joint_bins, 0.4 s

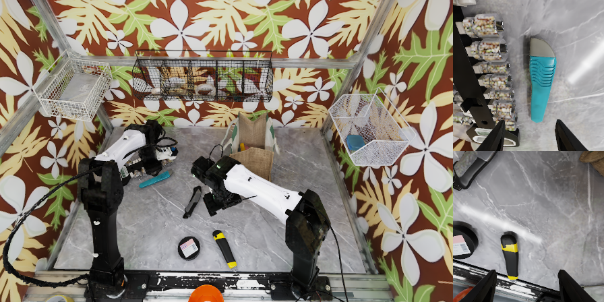R joints 50 104 92 -75 3 23, 224 -43 142, 6 -2 -100, 45 -89 4, 63. L joints -9 124 105 -68 -7 52, 427 263 74, 5 12 -99, -87 -49 -10, 51. Camera -120 -56 886, 63 0 -78, 1 -100 0

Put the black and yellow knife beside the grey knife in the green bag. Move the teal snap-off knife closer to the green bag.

134 135 117 137 119 130 177 128 128 128 128 128 128 142
